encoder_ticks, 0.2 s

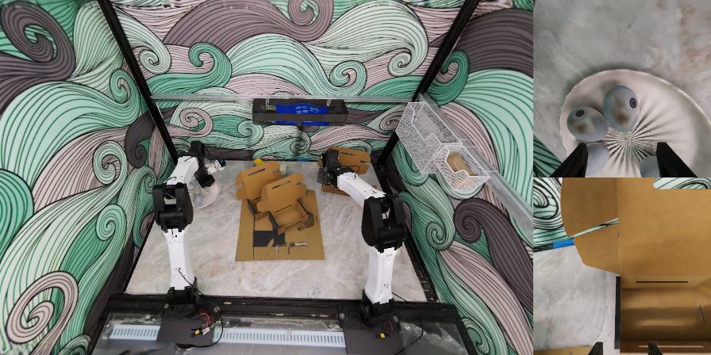R joints 14 120 95 -26 18 20, 540 -222 111, 65 -15 -75, -22 -98 1, 39. L joints 6 131 115 -54 -1 58, 524 358 83, 34 6 -94, -74 -60 -31, 59. Camera -139 30 882, 65 4 -76, 5 -100 -1
2209,3418,3126,1748,2251,2278,39,2114,3533,3353,1432,2031,2707,59

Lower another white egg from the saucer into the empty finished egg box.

2209,3418,3126,1748,2251,2278,40,2114,3538,3356,1437,2045,2707,59
